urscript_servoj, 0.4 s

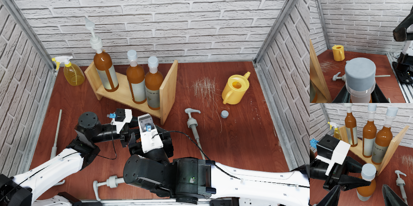R joints 82 80 80 -43 55 39, 188 18 329, 86 29 -41, 32 -95 -2, 64. L joints -27 75 32 40 53 0, 246 23 253, 15 -99 -3, -99 -15 4, 29. Camera -49 -22 892, 52 2 -86, -2 -100 -3
servoj([1.4397, 1.4016, 1.3905, -0.7444, 0.9603, 0.6723]) # right
rq_move(72) # right
servoj([-0.4772, 1.3133, 0.5614, 0.7031, 0.9313, 0.0044]) # left
rq_move(172) # left

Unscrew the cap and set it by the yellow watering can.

servoj([1.4294, 1.4507, 1.4528, -0.9117, 0.9784, 0.7938]) # right
rq_move(73) # right
servoj([-0.4824, 1.3669, 0.5341, 0.7692, 0.9097, 0.0092]) # left
rq_move(255) # left
